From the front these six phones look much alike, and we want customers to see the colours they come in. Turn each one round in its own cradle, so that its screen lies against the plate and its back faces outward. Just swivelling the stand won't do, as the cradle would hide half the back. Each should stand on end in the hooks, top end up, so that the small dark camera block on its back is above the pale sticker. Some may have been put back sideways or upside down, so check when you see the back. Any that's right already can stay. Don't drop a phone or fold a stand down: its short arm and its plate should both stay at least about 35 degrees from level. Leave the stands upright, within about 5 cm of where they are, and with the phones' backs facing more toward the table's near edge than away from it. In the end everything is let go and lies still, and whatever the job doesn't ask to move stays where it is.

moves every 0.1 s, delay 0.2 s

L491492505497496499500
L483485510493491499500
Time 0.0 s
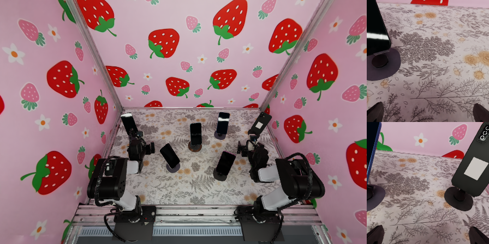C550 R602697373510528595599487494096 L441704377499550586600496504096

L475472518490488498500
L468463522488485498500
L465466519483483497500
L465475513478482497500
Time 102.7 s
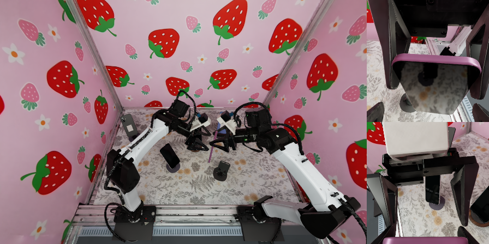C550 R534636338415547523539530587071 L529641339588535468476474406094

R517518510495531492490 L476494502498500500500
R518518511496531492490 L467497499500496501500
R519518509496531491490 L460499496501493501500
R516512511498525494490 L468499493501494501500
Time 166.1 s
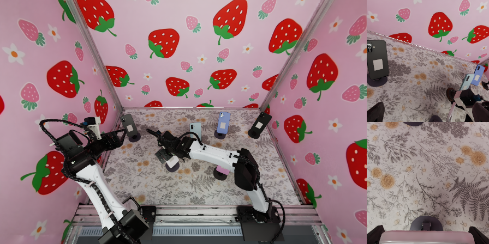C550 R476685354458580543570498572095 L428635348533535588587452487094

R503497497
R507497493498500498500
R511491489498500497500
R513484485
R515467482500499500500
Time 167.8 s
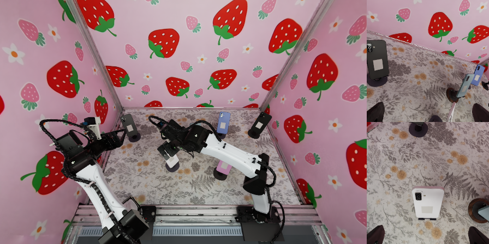C550 R485656344459581542569498572095 L428635348533535588587452487094

R505488496
R505488496
R504488497
R502491498
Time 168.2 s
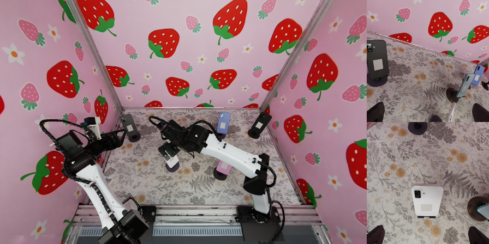C550 R486655343459581542569498572095 L428635348533535588587452487094

R501497500
R499502501
R499504501
R499503501
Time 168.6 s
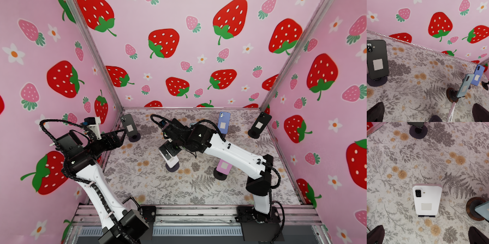C550 R487652343458580543569498572095 L428635348533535588587452487094

R499503501
R499503501
R499503501
R499503501
R499503501
R499503501
R499503500
R499503500
R499503501
R499503500
R499503500
R499503501
R499502501
R499503500
R499502500
R499502500
R499503500
R499503500
R499502500
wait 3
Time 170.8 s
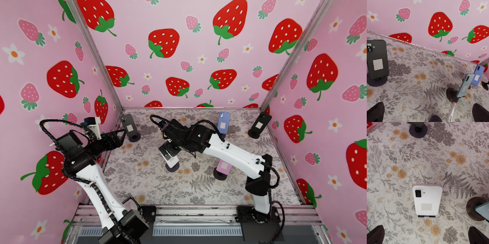C550 R486653343458580543569498572095 L428635348533535588587452487094

done
